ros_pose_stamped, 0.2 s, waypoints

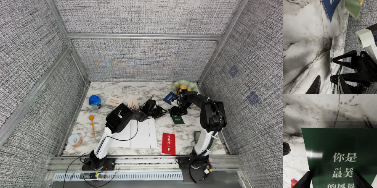R 332 -242 33, -6 28 -96, 22 -93 -29, 65. L 352 -159 46, 22 -89 -40, 7 -39 92, 29. Camera -141 52 868, 64 -2 -77, -2 -100 2
right_pose: {position: {x: 0.3320, y: -0.2415, z: 0.0333}, orientation: {x: -0.983, y: -0.113, z: 0.015, w: 0.146}}
right_gripper: {position: 0.0649}
left_pose: {position: {x: 0.3518, y: -0.1594, z: 0.0458}, orientation: {x: 0.831, y: 0.089, z: 0.072, w: 0.544}}
left_gripper: {position: 0.0285}

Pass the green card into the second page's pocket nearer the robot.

right_pose: {position: {x: 0.3256, y: -0.2436, z: 0.0226}, orientation: {x: -0.980, y: -0.115, z: 0.037, w: 0.156}}
right_gripper: {position: 0.0597}
left_pose: {position: {x: 0.3486, y: -0.1638, z: 0.0283}, orientation: {x: 0.838, y: 0.100, z: 0.066, w: 0.532}}
left_gripper: {position: 0.0278}
